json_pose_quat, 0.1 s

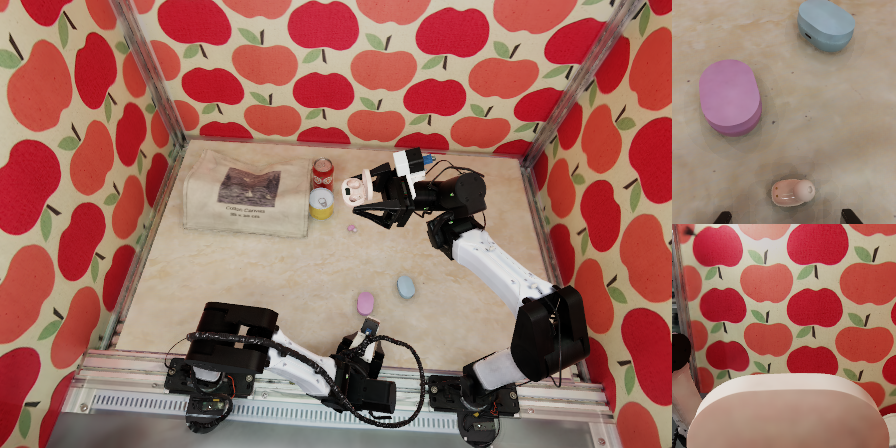R 249 -2 403, -18 97 16, 98 18 1, 59. L 93 -54 35, 77 -30 -56, -34 -94 2, 50. Camera -182 24 974, 54 1 -84, 6 -100 2
{"right": {"position": [0.249, -0.002, 0.403], "rotation": [0.584, -0.411, -0.499, -0.491], "gripper": 0.059}, "left": {"position": [0.093, -0.054, 0.035], "rotation": [0.091, 0.871, -0.148, 0.460], "gripper": 0.050}}

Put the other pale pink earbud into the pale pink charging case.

{"right": {"gripper": 0.044}, "left": {"position": [0.108, -0.063, 0.018], "rotation": [0.074, 0.873, -0.144, 0.460]}}
